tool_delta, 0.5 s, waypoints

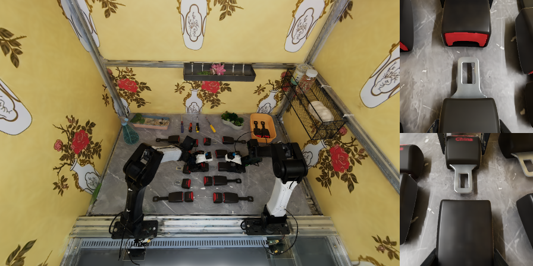R 181 880 456, -77 63 1, 2 1 100, 48. L 33 879 455, 66 75 -2, 0 -3 -100, 51. Camera 899, 1 78 63, 100 -1 0

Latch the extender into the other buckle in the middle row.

R503504499499501500482 L504495501501502503479
